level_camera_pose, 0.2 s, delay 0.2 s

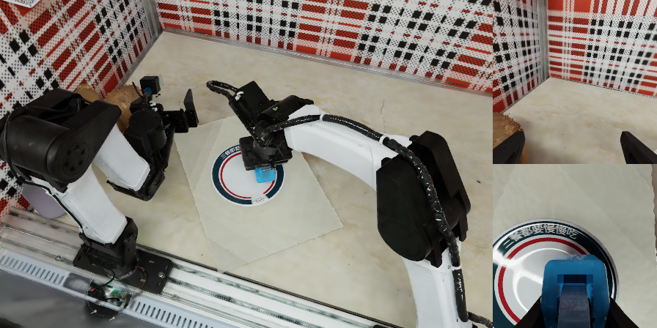R 36 650 440, -6 94 34, 97 -2 22, 45. L -179 569 563, 4 4 100, 100 -8 -3, 93. Camera 708, 0 84 55, 100 0 0
R509662360494594534597498522045 L455642391504504600600492497093

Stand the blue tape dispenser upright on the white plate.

R500666358488591539596500529039
